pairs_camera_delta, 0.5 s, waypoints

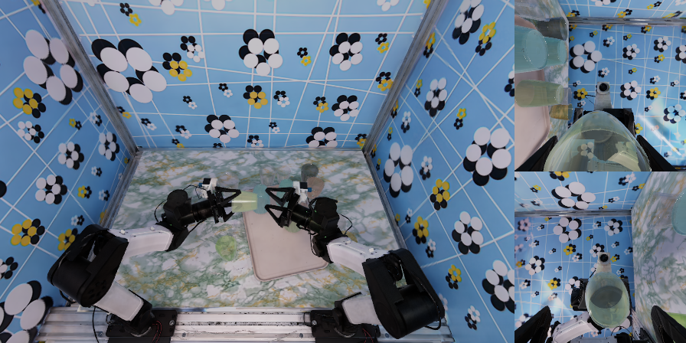R 38 91 775, -86 -38 33, 1 65 76, 91. L -65 91 788, 93 -27 25, 1 -66 -75, 71. Camera 876, -1 -63 -77

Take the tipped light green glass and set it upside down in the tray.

R: position x=+0 y=+0 z=+0 rotation rx=+0.0 ry=+0.0 rz=+0.1 grip=+1 | L: position x=+1 y=-7 z=-9 rotation rx=+1.7 ry=+0.8 rz=-0.3 grip=-41
